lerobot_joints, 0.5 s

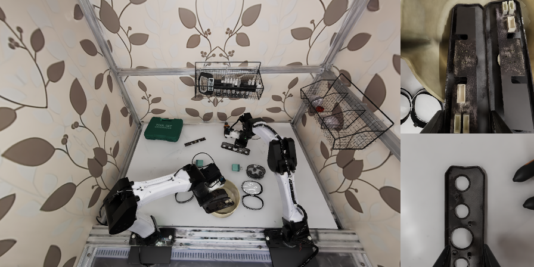R joints 12 143 123 -58 -16 -55, 506 -139 39, 14 33 -93, 93 -36 2, 31. L joints -58 86 61 -58 0 4, 150 66 107, 7 -12 -99, -88 -47 -1, 49. Camera -145 48 887, 66 4 -75, 1 -100 -4
{"right_j1.pos": 11.8, "right_j2.pos": 143.3, "right_j3.pos": 123.3, "right_j4.pos": -58.3, "right_j5.pos": -16.2, "right_j6.pos": -54.7, "right_grip.pos": 33, "left_j1.pos": -58.2, "left_j2.pos": 85.7, "left_j3.pos": 60.8, "left_j4.pos": -57.7, "left_j5.pos": 0.5, "left_j6.pos": 4.4, "left_grip.pos": 52}

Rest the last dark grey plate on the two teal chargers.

{"right_j1.pos": 11.8, "right_j2.pos": 143.3, "right_j3.pos": 123.3, "right_j4.pos": -58.3, "right_j5.pos": -16.2, "right_j6.pos": -54.7, "right_grip.pos": 67, "left_j1.pos": -58.2, "left_j2.pos": 85.7, "left_j3.pos": 61.3, "left_j4.pos": -58.3, "left_j5.pos": 0.5, "left_j6.pos": 4.4, "left_grip.pos": 68}
